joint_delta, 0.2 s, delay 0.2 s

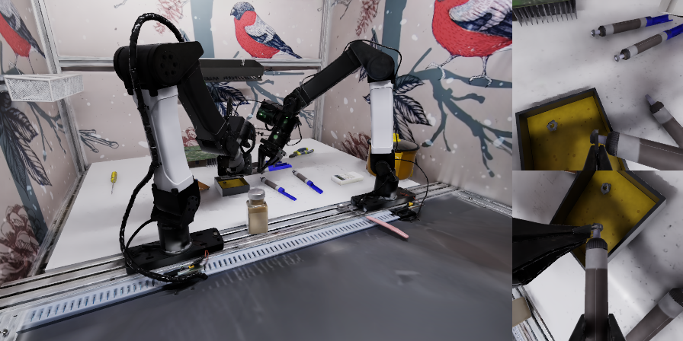R joints 41 100 62 -32 -27 8, 231 -5 74, -7 55 -83, 60 -64 -48, 18. L joints -51 84 26 16 -18 -22, 259 68 61, 69 -35 -64, -39 -92 8, 3. Camera -511 336 390, 85 -37 -37, -40 -92 0

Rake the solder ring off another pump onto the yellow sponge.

R500500500501502500482 L530504500496491521497
